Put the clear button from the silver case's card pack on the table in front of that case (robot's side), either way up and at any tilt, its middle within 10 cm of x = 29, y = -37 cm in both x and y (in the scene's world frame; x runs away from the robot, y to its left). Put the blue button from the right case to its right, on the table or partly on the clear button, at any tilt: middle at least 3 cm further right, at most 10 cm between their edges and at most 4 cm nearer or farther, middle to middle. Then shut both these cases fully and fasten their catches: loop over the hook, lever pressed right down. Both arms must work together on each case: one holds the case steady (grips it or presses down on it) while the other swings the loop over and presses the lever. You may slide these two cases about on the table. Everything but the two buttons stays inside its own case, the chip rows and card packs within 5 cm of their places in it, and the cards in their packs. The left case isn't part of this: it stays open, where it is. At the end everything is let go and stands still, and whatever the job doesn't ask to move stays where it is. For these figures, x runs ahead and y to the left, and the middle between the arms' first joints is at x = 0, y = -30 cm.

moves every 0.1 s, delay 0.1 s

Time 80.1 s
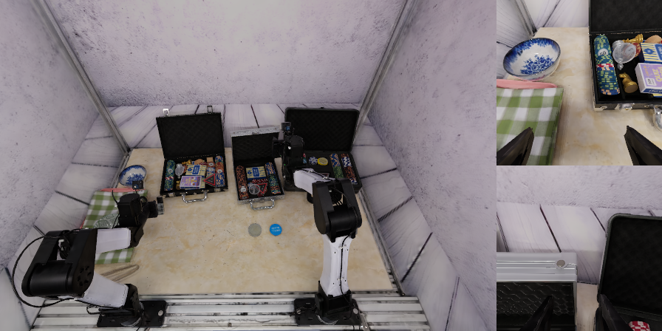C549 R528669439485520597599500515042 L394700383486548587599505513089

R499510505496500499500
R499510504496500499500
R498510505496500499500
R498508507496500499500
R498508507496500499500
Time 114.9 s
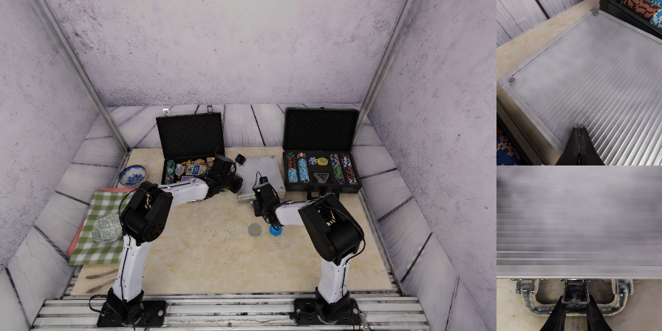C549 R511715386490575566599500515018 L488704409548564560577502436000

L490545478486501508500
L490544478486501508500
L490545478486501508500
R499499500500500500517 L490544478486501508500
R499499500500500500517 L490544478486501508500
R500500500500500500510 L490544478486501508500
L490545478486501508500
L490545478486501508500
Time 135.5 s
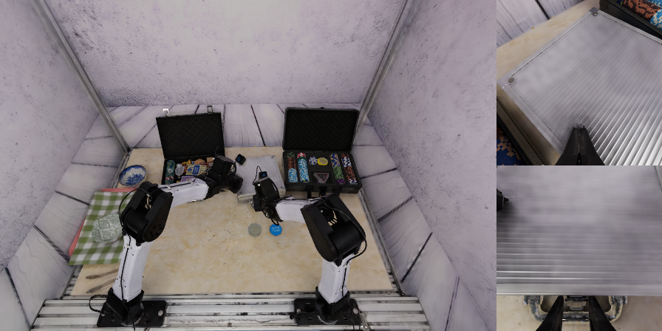C549 R510711389489574567599500516022 L488704409548564560577502436000

R501501497 L490544478486501508500
R501499496 L490544478486501508500
R502499497 L490545478486501508500
R502499497 L490545478486501508500
R502499497 L490545478486501508500
R501499496 L490544478486501508500
R501499496 L490544478486501508500
R502499497 L490545478486501508500
R502499497 L490545478486501508500
R502499497 L490545478486501508500
R502499497 L490544478486501508500
R502499497 L490545478486501508500
R502499497 L490544478486501508500
R501499496 L490544478486501508500
R502499496 L490544478486501508500
R502499496499500499514 L490544478486501508500
R502499497499500500514 L490545478486501508500
R502499497499500500508 L490545478486501508500
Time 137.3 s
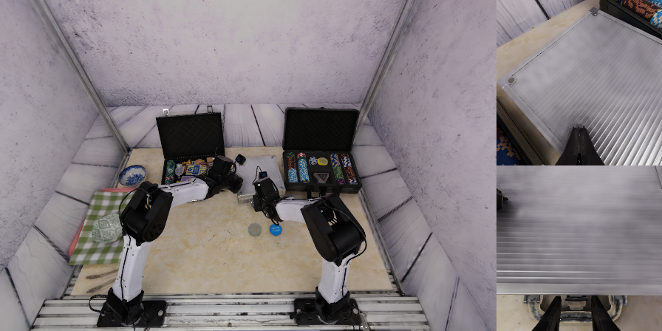C549 R510711389489574566599500516035 L488704409548564560577502436000

R501498498 L490544478486501508500
R500497499 L490545478486501508500
R500497499 L490544478486501508500
R501499498 L490544478486501508500
R500501497 L490545478486501508500
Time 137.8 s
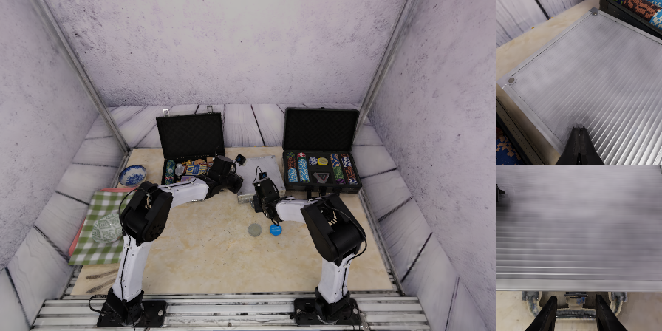C549 R511712388490575565599499516035 L488704409548564560577502436000

R500502497 L490545478486501508500
R499500499 L490545478486501508500
R499499501503501501500 L490545478486501508500
R498499503503501502500 L490544478486501508500
R497498504503501502500 L490545478486501508500
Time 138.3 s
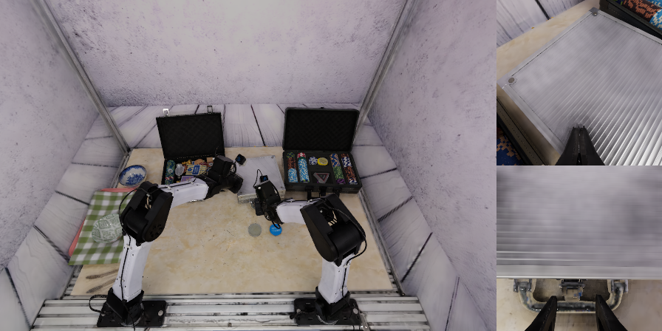C549 R512715386490577563599499516035 L488704409548564560577502436000

R497497504503501501500 L490544478486501508500
R497498504503500501500 L490544478486501508500
R498498503 L490544478486501508500
R498498503 L490544478486501508500
R498498503 L490544478486501508500
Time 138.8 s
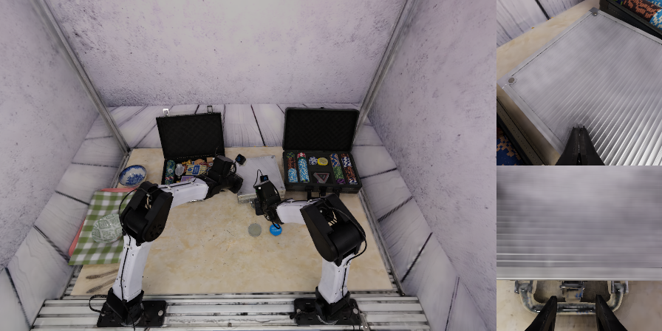C549 R512714386490576564599500516035 L488704409548564560577502436000

R498498503 L490545478486501508500
R498499502 L490545478486501508500
L490545478486501508500
L490544478486501508500
R502502500 L490544478486501508500
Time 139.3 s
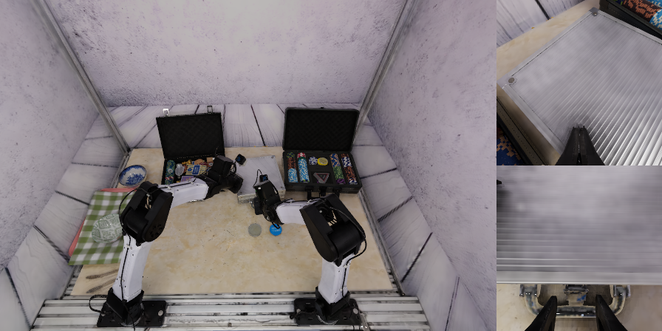C549 R511713387489574566599500516035 L488704409548563560577502436000

R502502500 L490545478486501508500
R502502499 L490545478486501508500
R502502500 L490545478486501508500
R502502500 L490545478486501508500
L490544478486501508500
L490545478486501508500
L490544478486501508500
L490544478486501508500
R500502499 L490545478486501508500
R500505499 L490544478486501508500
R500507499 L490544478486501508500
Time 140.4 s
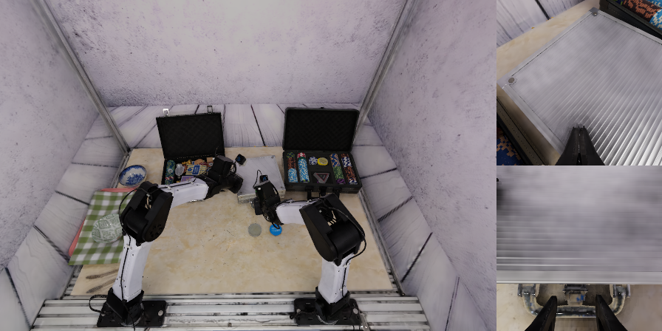C549 R511714387490575566599500516035 L488704409548563560577502436000

R500508499 L490545478486501508500
R500505500 L490545478486501508500
R499503502 L490544478486501508500
R498500502 L490544478486501508500
R499499502 L490544478486501508500
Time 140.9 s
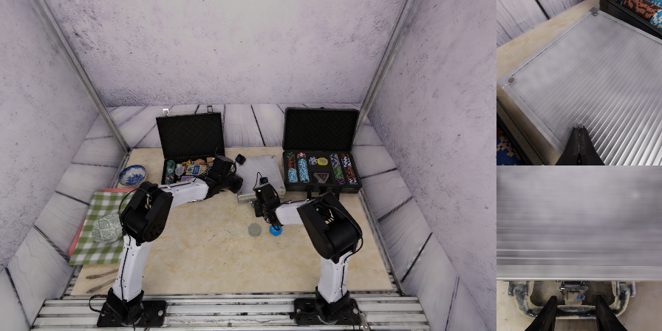C549 R511717386490575565599499516035 L488704409548563560577502436000

R499499502 L490544478486501508500
R499499501 L490545478486501508500
L490545478486501508500
L490544478486501508500
L490544478486501508500
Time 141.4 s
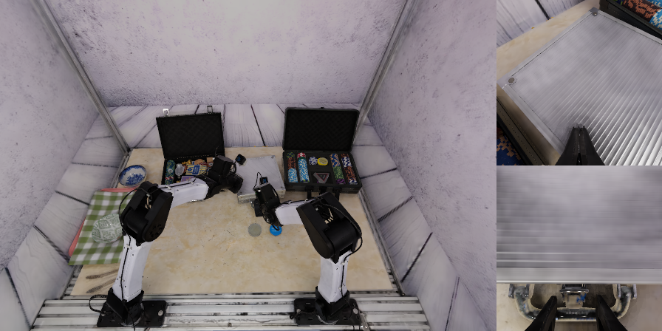C549 R511717387490575566599500516035 L488704409548563560577502436000

L490544478486501508500
R500500500500500500495 L490544478486501508500
R500500500500500500495 L490544478486501508500
R500500500500500500495 L490545478486501508500
R500500500500500500495 L490545478486501508500
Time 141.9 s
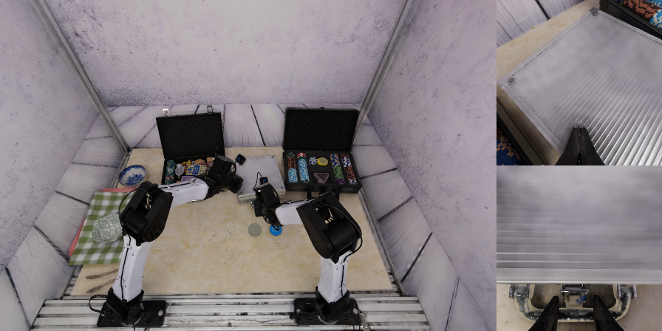C549 R511717387490575566599500516030 L488704409548563560577502436000

R500500500500500500495 L490545478486501508500
R500500500500500500495 L490544478486501508500
R500500500500500500495 L490545478486501508500
R500500500500500500495 L490545478486501508500
R501500500500500500495 L490544478486501508500
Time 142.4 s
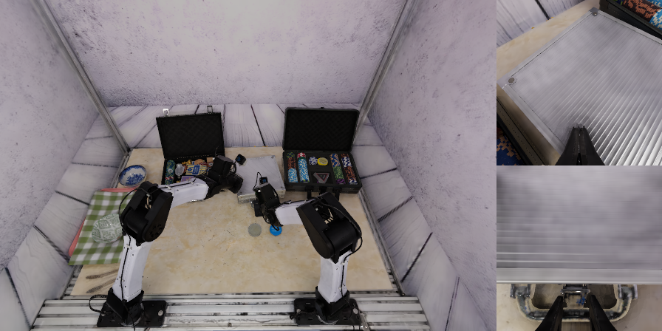C549 R511717386489575566599500516021 L488704409548563560577502436000

R501500500500500500495 L490545478486501508500
R500500500500500500495 L490544478486501508500
R500500499499500500495 L490545478486501508500
R500500500499500500495 L490545478486501508500
R500498498499500500509 L490544478486501508500
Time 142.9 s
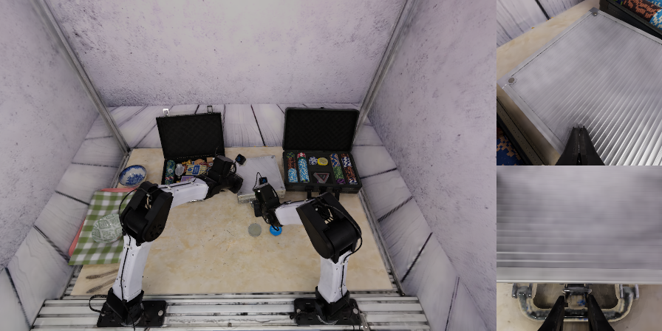C549 R510717386489574566599500516020 L488704409548563560577502436000

R500496497 L490544478486501508500
R500494496 L490545478486501508500
R501492496 L490544478486501508500
R501490496 L490545478486501508500
R502488496 L490545478486501508500
R502488496 L490544478486501508500
R502488496 L490544478486501508500
R502488496 L490544478486501508500
R502488496 L490545478486501508500
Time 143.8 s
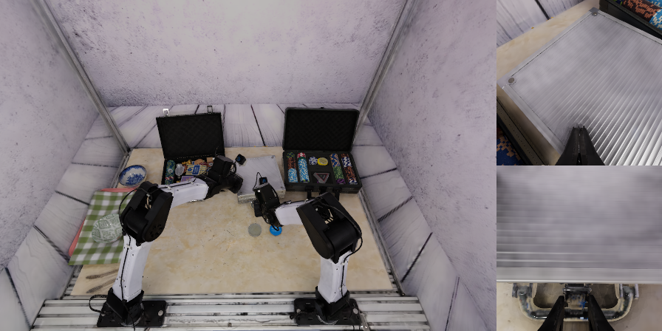C549 R511717386489575566599500516020 L488704409548563560577502436000

R502488496 L490544478486501508500
R502488496 L490544478486501508500
R502490498 L489545478486501509500
R501494500 L489544478486501509500
R500498501 L489544479486501509500
R500498502 L489544479486501509500
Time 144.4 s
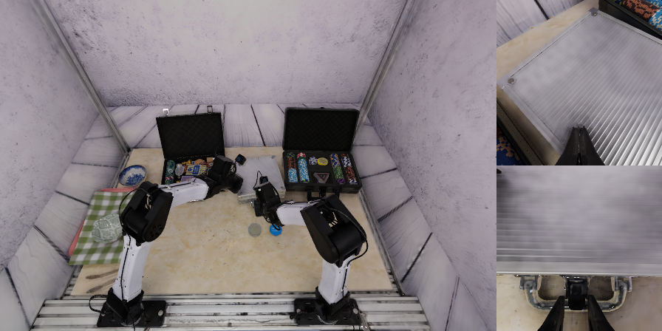C549 R511714385489575565599500517020 L488704409549563560577502436000

R500498502 L489545479486501509500
R501499502 L489544479486501509500
R500499502 L489545478486501509500
L489544478486501509500
L489544479486501509500
L489545479486501509500
L489544479486501509500
L489545478486501509500
R500499502 L489544479486501509500
L489544478486501509500
L489544479486501509500
L489545479486501509500
L489544478486501509500
L489544479486501509500
L489545479486501509500
R500499501501500500514 L489545479486501509500
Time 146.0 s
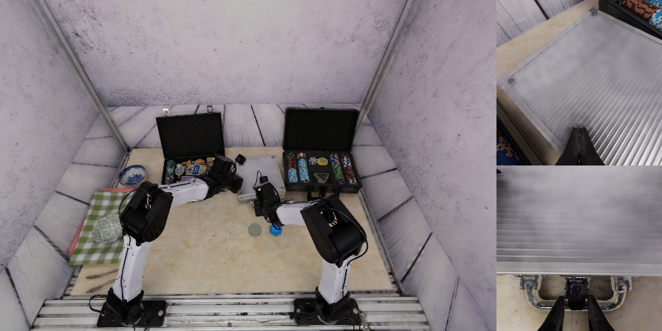C549 R511714385489576564599500517020 L488704409549563560577502436000

R500499501501500500514 L489544478486501509500
R498499501501500501508 L489544479486501509500
R496500500 L489545478486501509500
R496500499 L489544479486501509500
R497501499 L489544479486501509500
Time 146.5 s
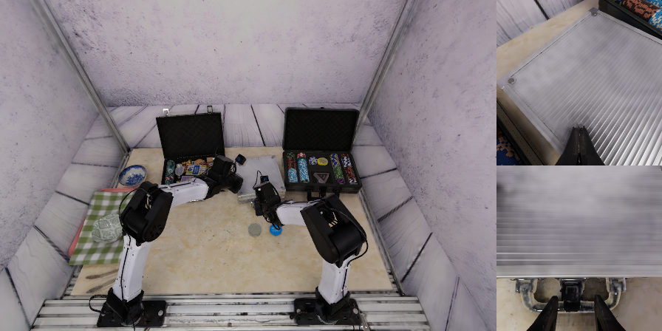C549 R512713386491574566599498515033 L488704409549563560577502436000

R497500497 L489545478486501509500
R498498495 L489544479486501509500
R498495495 L489544479486501509500
R499493494 L489544478486501509500
R499494494 L489544479486501509500
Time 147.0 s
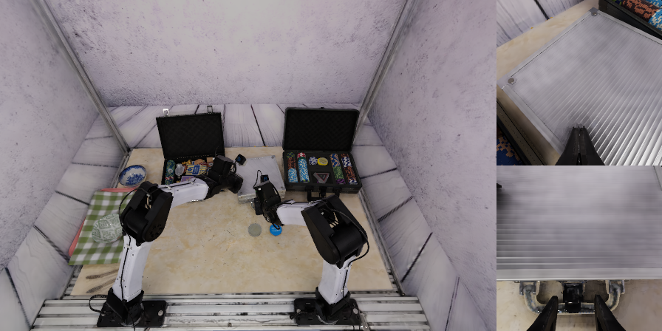C549 R511711386491573568599500514033 L488704409549563560577502436000

R499497494497498500500 L489544479486501509500
R499501494496498499484 L489544478486501509500
R499502495496498499484 L489545478486501509500
R499501496497499499491 L489545478486501509500
R498501496 L489545479486501509500
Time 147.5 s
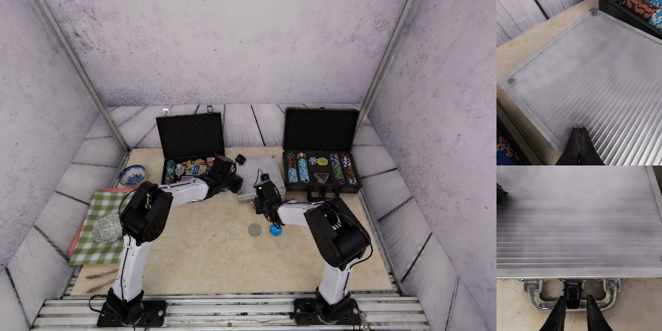C549 R512710386491573567599499514018 L488704409549563560577502436000

R498501496 L489544478486501509500
R498501496 L489545478486501509500
R498501499 L489545478486501509500
R497500502 L489544479486501509500
R497500506 L489545479486501509500
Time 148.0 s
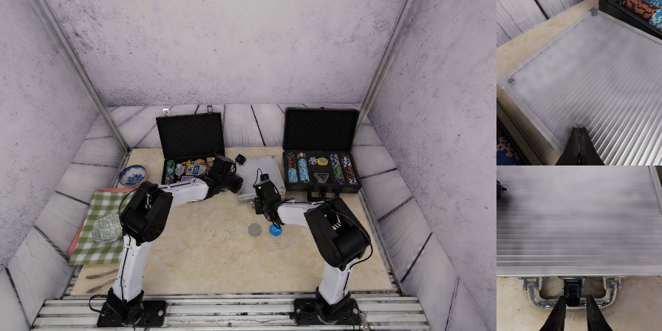C549 R512710386491574566599499515018 L488704409549563560577502436000

R498501507 L489544479486501509500
R499505506 L489544478486501509500
R500510504 L489544478486501509500
R501514502497499499500 L489544479486501509500
R501517501496499499500 L489545478486501509500
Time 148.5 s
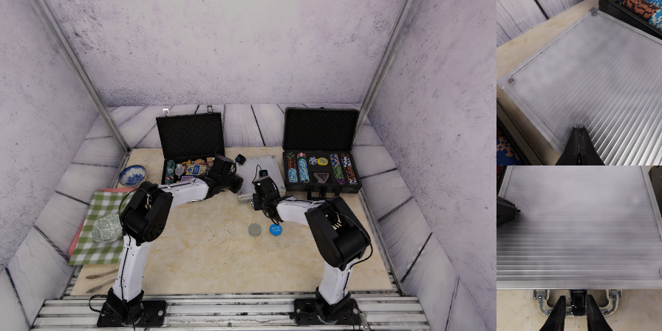C549 R510707388489573568599501515018 L488704409549563560577502436000

R501518500496499499500 L489544478486501509500
R502517501497499498500 L489544479486501509500
R503517501 L489545479486501509500
R503516501 L489545479486501509500
R503515502 L489544478486501509500
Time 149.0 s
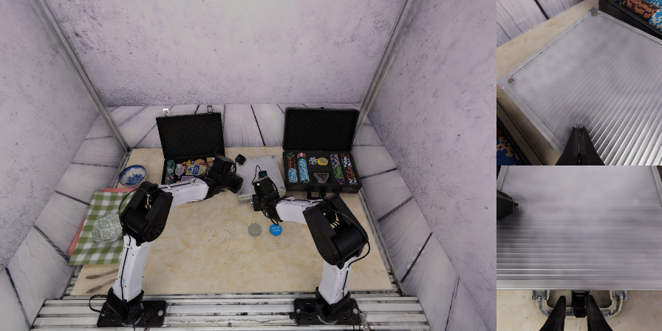C549 R509709388489574566599501516018 L488704409549563560577502436000

R502513502 L489545478486501509500
R502512502 L489544479486501509500
R502512502 L489544479486501509500
R502512502 L489545478486501509500
R503510501 L489545478486501509500
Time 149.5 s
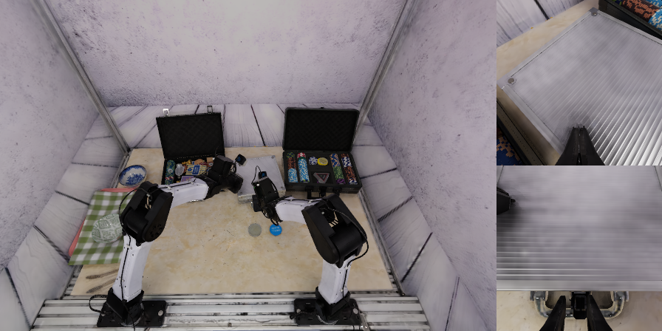C549 R510711388489575566599500516018 L488704409549563560577502436000

R502505501 L489545478486501509500
R501502500 L489544479486501509500
R502502500 L489545478486501509500
R502502500 L489544479486501509500
R502502500 L489544478486501509500
R502502500 L489544478486501509500
R502502500 L489544479486501509500
R502502500 L489544479486501509500
R501502500 L489544478486501509500
R502502500 L489544478486501509500
R502502499 L489544479486501509500
R502503499 L489544479486501509500
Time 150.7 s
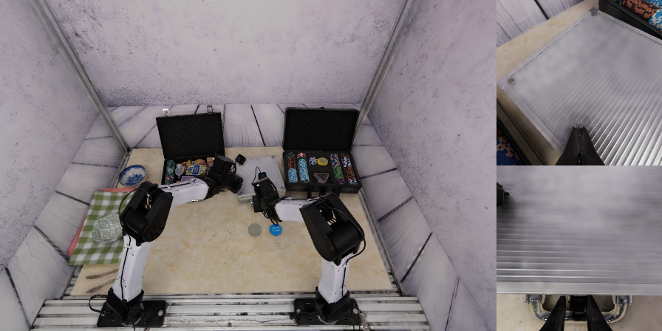C549 R510712388489575565599500517018 L488704409549563560577502436000

R503504499 L489545479486501509500
R503505498 L489544479486501509500
R503504498 L489544478486501509500
R504505498 L489544479486501509500
R504504498 L489545479486501509500
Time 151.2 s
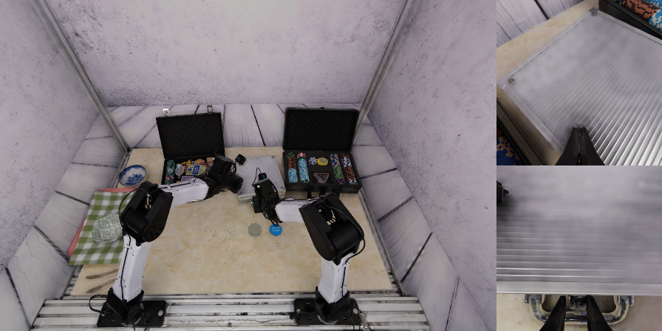C549 R509713388488574566599501517018 L488704409549563560577502436000

R504504497 L489545478486501509500
R504504497 L489544478486501509500
R504504497 L489544479486501509500
R504504497 L489544479486501509500
R504504497 L489544478486501509500
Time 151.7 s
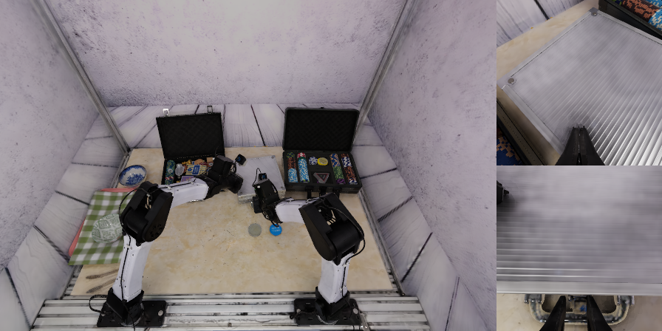C549 R509713388488574566599501517018 L488704409549563560577502436000

R504504497 L489545478486501509500
R504504497 L489545478486501509500
R504505497 L489544478486501509500
R504506496 L489545479486501509500
R504507495 L489544479486501509500
R504508494 L489545479486501509500
R504508494 L489544478486501509500
R505508494498501498500 L489544478486501509500
R504508494497501498500 L489545478486501509500
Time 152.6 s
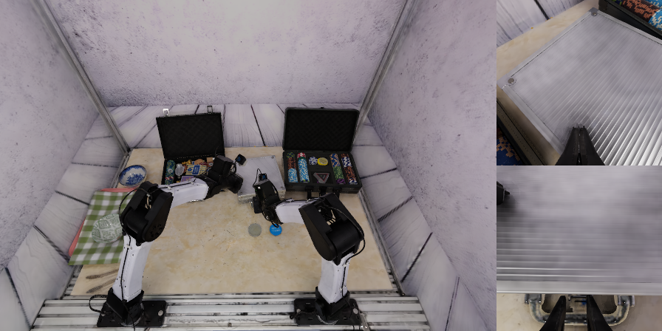C549 R509713388488573567599501517018 L488704409549563560577502436000

R504508494497501498500 L489545478486501509500
R504508494497501498500 L489544478486501509500
R504508494497501498500 L489545478486501509500
R504508494497501498500 L489544478486501509500
R504508494497501498500 L489545478486501509500
R504504494497501498500 L489544478486501509500
R504500495497501498500 L489545478486501509500
R505501492497501498500 L489545478486501509500
R505501490497501498500 L489544478486501509500
R505502487496501498500 L489545478486501509500
R506503485495501498500 L489544478486501509500
R506504485494501498482 L489544478486501509500
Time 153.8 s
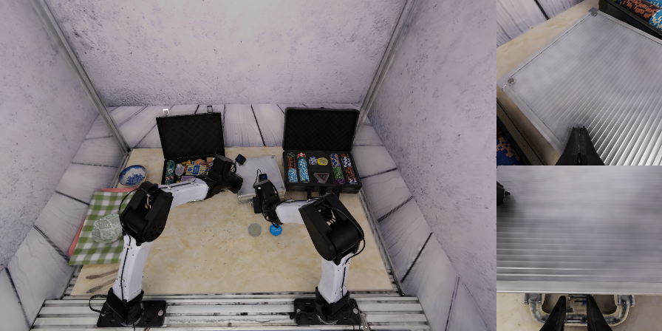C549 R510713388487573567599501517018 L488704409549563560577502436000

R505504485495501498482 L489544478486501509500
R503502490497501498495 L489545478486501509500
R501502494 L489545478486501509500
R500502498 L489545478486501509500
R499504500 L489545478486501509500
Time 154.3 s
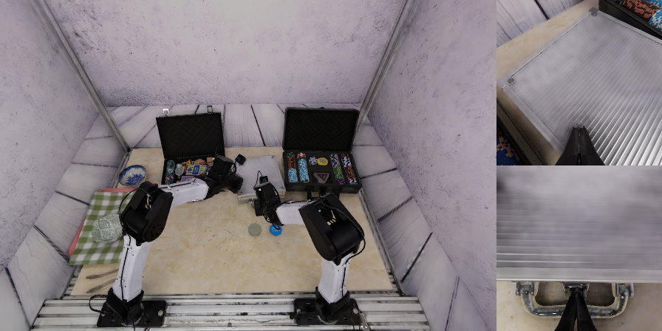C549 R511715386489575565599500517000 L488704409549563560577502436000

R499505502 L489545478486501509500
R499506504 L489544478486501509500
R499504504 L489545478486501509500
R498499506 L489545478486501509500
R497498504 L489544478486501509500
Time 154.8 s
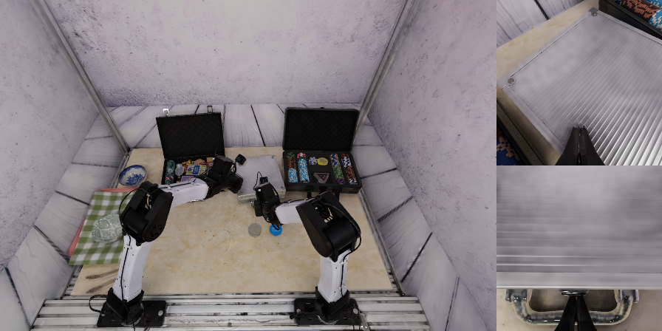C549 R511718387490575565599500516000 L488704409549563560577502436000

R496498502 L489545478486501509500
R496497501 L489545478486501509500
R496497501 L489544478486501509500
R496497501 L489544478486501509500
R496497501 L489545478486501509500
R496497501 L489545478486501509500
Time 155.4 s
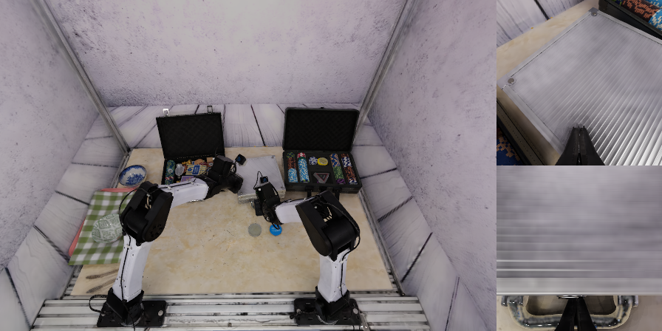C549 R512718388490576564599499516000 L488704409549563560577502436000

R497497501 L489545478486501509500
R497497502 L489545478486501509500
R498497502 L489544478486501509500
R499497502 L489545478486501509500
R499497502 L489545478486501509500
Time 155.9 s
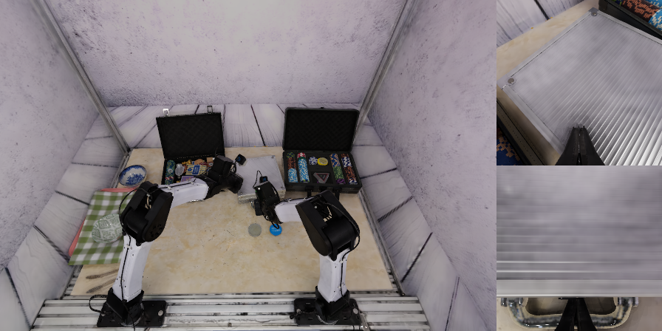C549 R512718388491577563599499516000 L488704409549563560577502436000

R499497502 L489544478486501509500
R499497502 L489544478486501509500
R499497502 L489544478486501509500
R499497502 L489544478486501509500
R499497502 L489544478486501509500
R499498502 L489545478486501509500
R499498502 L489544478486501509500
R499498502 L489545478486501509500
R499498502 L489544478486501509500
R499498502 L489544478486501509500
R499498502 L489544478486501509500
R499498502 L489545478486501509500
R499498502 L489544478486501509500
R499498502 L489544478486501509500
R500495496502500501514 L489545478486501509500
R501493489503500501510 L489545478486501509500
R503488481508500502521 L489545478486501509500
R508483473513500502513 L489544478486501509500
R508485472512500502517 L489544478486501509500
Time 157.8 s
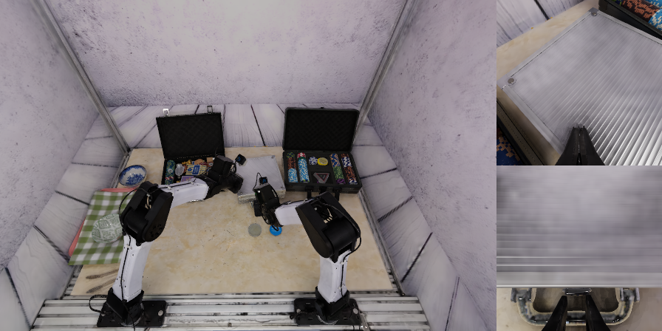C549 R511715385489571570599500516023 L488704409549563560577502436000

R506489478510500501510 L489545478486501509500
R506494484507501500505 L489545478486501509500
R508498484505501500500 L489544478486501509500
R508500482504500499500 L489545478486501509500
R508501482504500499500 L489545478486501509500
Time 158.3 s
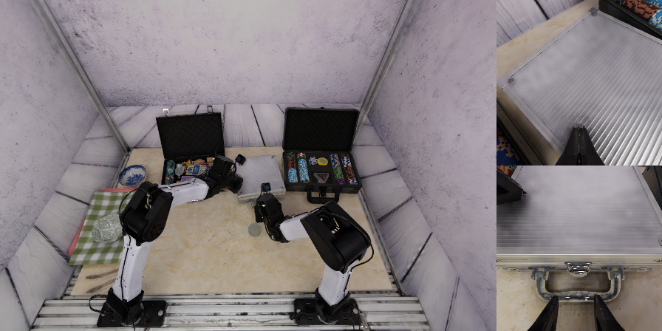C549 R511711381487559580599501515032 L488704409549563560577502436000

R507502485 L489544478486501509500
R507504487 L489544478486501509500
R507505489498500498500 L489545478486501509500
R507507488496499497500 L489544478486501509500
R507509486495499496500 L489545478486501509500
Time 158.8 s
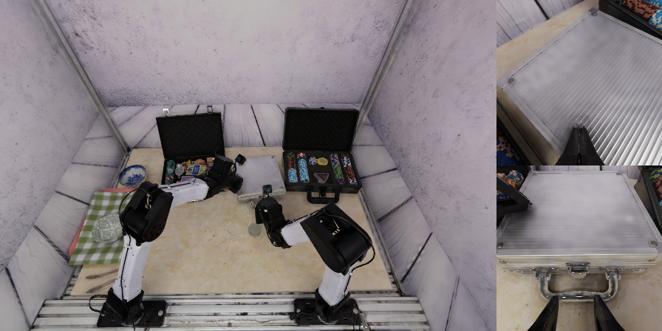C549 R511709381486554583599502515032 L488704409549563560577502436000

R508511486494499496500 L489545478486501509500
R507511487495499496500 L489544478486501509500
R505511490495499496500 L489544478486501509500
R503509493496499497500 L489545478486501509500
R501505497497499498500 L489544478486501509500
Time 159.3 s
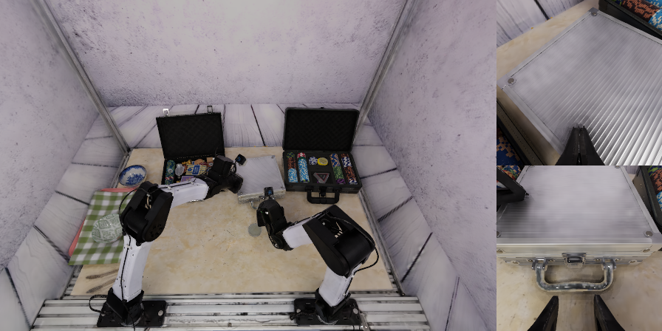C549 R513711378488557581599500515032 L488704409549563560577502436000

R500502499 L489545478486501509500
L489545478486501509500
R499498501 L489544478486501509500
R498497501 L489544478486501509500
R498498501 L489545478486501509500
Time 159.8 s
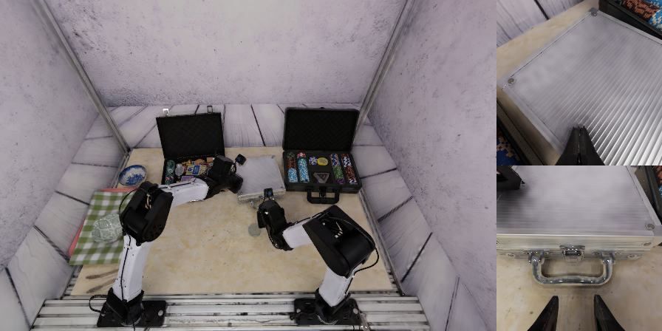C549 R513711377488559580599499515032 L488704409549563560577502436000

R498499501 L489545478486501509500
L489544478486501509500
R498499501 L489544478486501509500
L489545478486501509500
L489544478486501509500
L489544478486501509500
L489545478486501509500
L489544478486501509500
R511480509502500501500 L492529482488501507500
R522460516503500501500 L494514485489501505500
R529445528505501501500 L497500487491501504500
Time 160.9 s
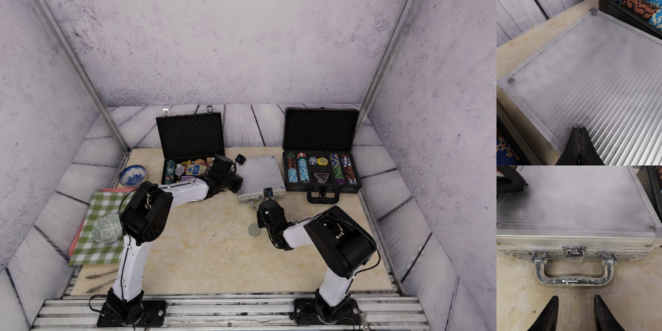C549 R515708378487558580599500516032 L488704409548564560577502436000

R531442536506501500500 L499486490493501502500
R522463536504500498500 L500482490495501501500
R516485533502499497500 L502477491498501500500
R512496533501499497500 L504473492500502498500
R508503525 L505472494501501497500
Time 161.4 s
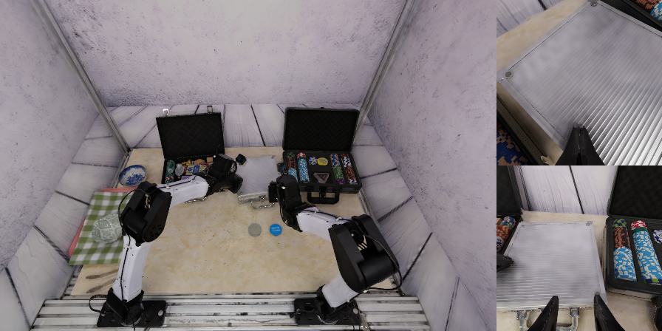C549 R524687394489547587599501512032 L487704407546569556577501436000

R507499529502501498500 L506468496502501496500
R507494534505501499500 L507464496503502495500
R509492543506502499500 L507460497504502495500
R508494534506502499500 L508460498505501494500
R508491534507502500509 L508456500506501494500
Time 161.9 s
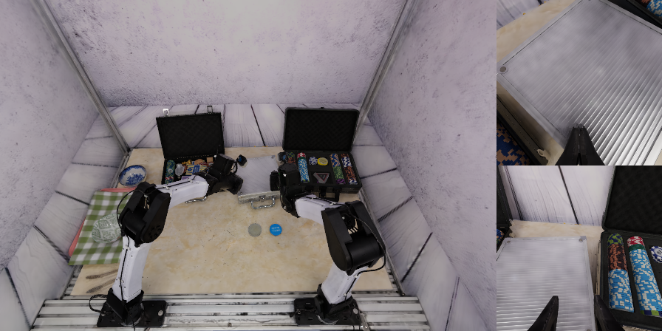C549 R527685407491544589599499510032 L488703405546570554576500435000

R507489537508502500509 L509454500507501493500
R510487545509503500506 L508453500507501493500
R510491536507503500500 L508455501507501493500
R510492534507503500500 L508455501507501493500
R509492537507503500500 L508456500507501493500
